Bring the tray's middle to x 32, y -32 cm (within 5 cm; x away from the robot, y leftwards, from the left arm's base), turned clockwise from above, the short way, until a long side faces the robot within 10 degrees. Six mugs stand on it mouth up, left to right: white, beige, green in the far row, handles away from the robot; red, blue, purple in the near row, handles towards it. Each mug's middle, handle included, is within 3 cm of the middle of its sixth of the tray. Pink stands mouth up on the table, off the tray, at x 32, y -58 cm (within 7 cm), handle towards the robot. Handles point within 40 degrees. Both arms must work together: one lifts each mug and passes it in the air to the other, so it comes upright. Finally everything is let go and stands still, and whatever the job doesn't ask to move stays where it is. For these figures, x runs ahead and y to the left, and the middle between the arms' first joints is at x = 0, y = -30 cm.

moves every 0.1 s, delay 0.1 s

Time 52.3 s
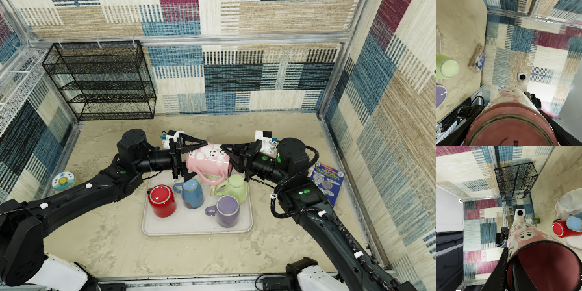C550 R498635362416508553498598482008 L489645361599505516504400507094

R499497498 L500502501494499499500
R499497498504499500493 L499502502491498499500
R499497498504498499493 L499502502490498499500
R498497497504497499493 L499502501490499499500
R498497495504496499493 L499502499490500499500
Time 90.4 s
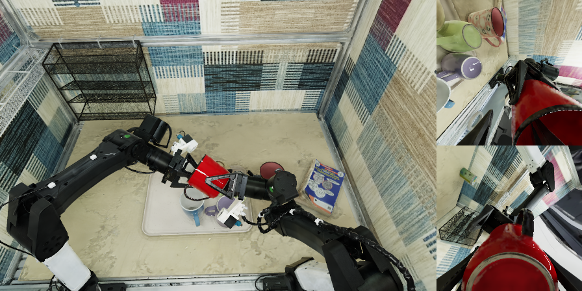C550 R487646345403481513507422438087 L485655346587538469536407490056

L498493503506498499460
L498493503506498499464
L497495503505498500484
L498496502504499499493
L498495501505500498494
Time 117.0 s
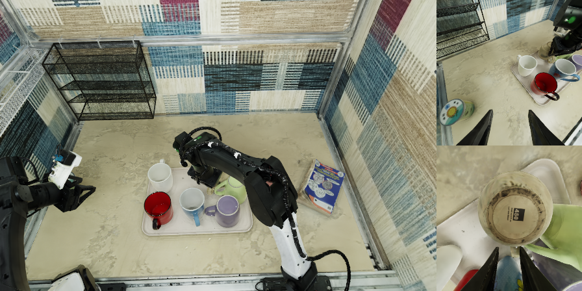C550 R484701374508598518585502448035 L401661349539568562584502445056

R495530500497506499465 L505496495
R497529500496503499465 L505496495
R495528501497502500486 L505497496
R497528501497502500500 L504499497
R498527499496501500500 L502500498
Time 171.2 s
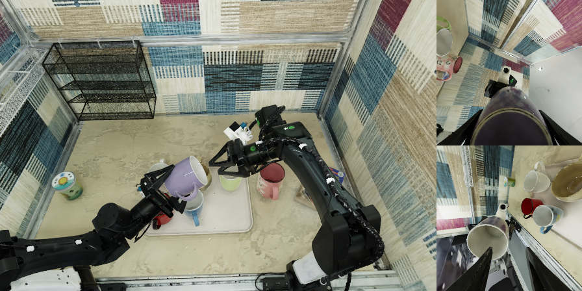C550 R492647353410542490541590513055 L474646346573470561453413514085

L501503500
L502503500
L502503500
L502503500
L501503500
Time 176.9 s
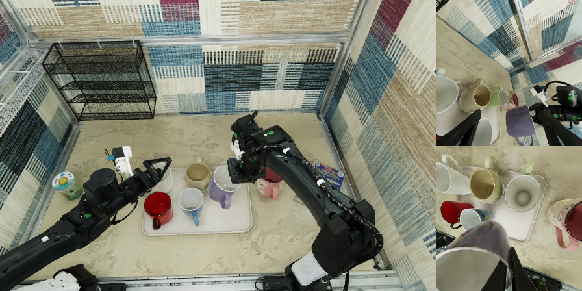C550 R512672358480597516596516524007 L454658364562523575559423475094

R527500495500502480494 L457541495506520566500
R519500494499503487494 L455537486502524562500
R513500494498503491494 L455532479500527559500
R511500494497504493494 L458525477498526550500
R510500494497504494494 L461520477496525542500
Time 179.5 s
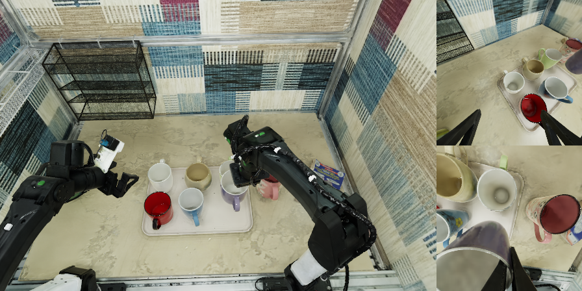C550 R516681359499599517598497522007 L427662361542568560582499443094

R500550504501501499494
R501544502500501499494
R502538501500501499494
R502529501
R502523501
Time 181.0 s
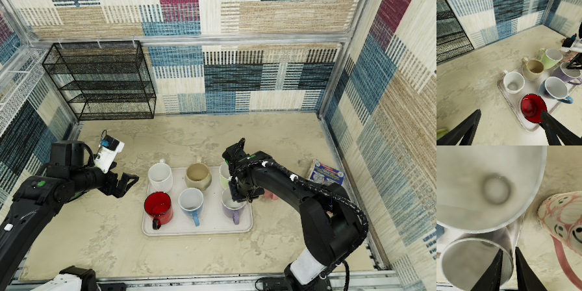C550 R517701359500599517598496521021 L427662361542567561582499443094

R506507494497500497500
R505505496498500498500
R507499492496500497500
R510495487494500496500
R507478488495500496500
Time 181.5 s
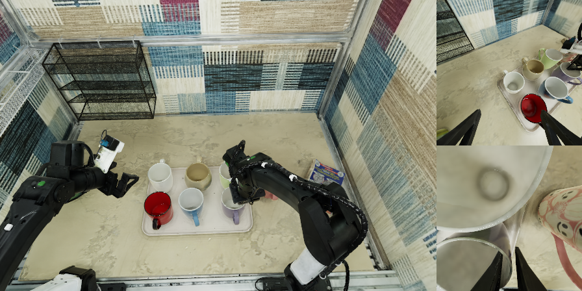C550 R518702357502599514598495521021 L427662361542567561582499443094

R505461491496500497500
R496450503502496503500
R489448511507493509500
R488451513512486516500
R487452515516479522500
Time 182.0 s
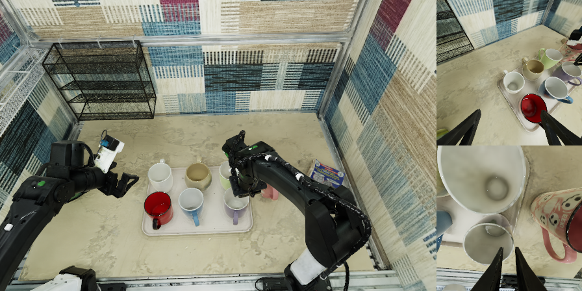C550 R517689358499599516597497526021 L427662361542567561582499443094

R493442517526473526538
R496433519534469527538
R502431514539471522520
R505431511541473516500
R503445506534480510500
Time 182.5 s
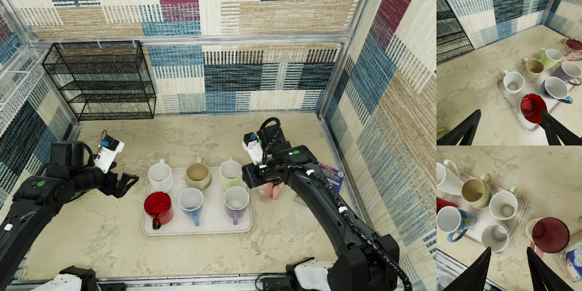C550 R522668363467583545587508549059 L427662361542567561582499443094

R502458503526485506500
R496473503517489504500
R494483502511492503500
R493487502508494503500
R494487502507495503500
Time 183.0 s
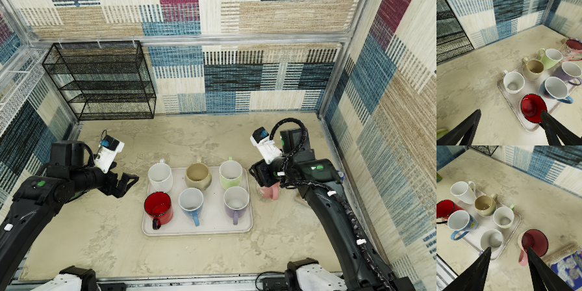C550 R524661363460573555582502557059 L427662361542567561582499443094

R495486502507496503500
R495486502507496503500
R495488502506497503500
R497492502504498502500
R498497501
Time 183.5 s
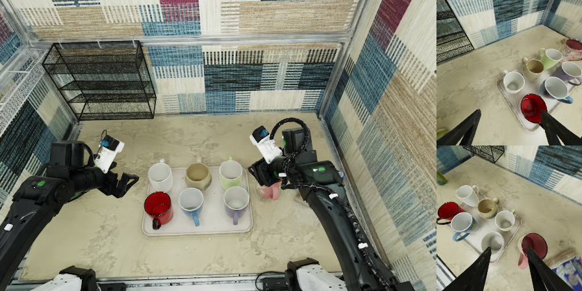C550 R523658364456569558580500560059 L427662361542567561582499443094

hold
hold
hold
hold
hold
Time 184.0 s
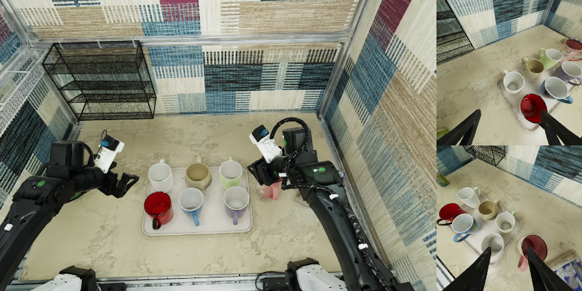C550 R523657364455568558580500561059 L427662361542567561582499443094

hold
hold
hold
hold
hold
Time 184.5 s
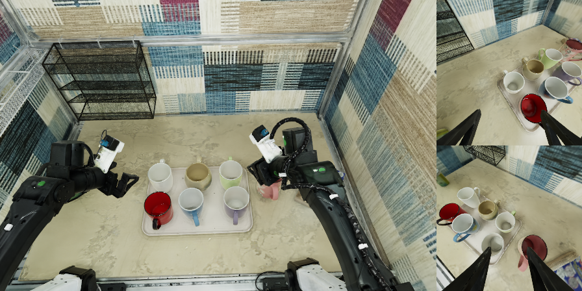C550 R523657364455568558580500561059 L427662361542567561582499443094

hold
hold
hold
hold
hold
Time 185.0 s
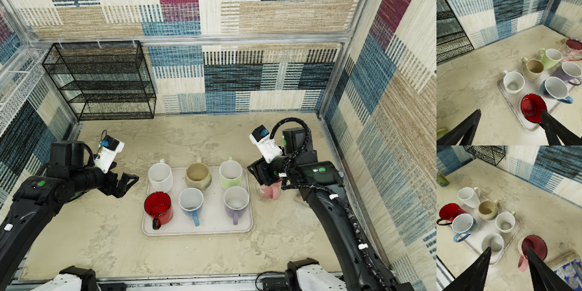C550 R523657364455568558580500561059 L427662361542567561582499443094

done
